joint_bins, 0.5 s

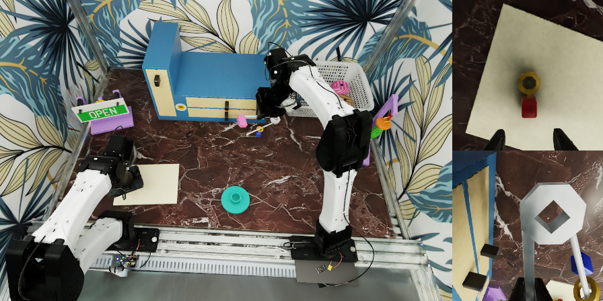R joints 22 118 113 -73 -15 96, 394 -98 152, 7 32 -95, -95 -27 -16, 7. L joints -4 48 29 -57 -7 -28, 157 315 55, 24 11 -96, 43 -90 1, 40. Camera -173 6 848, 52 0 -86, 4 -100 2

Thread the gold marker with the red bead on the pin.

128 128 128 128 128 128 0 132 137 116 146 129 131 113
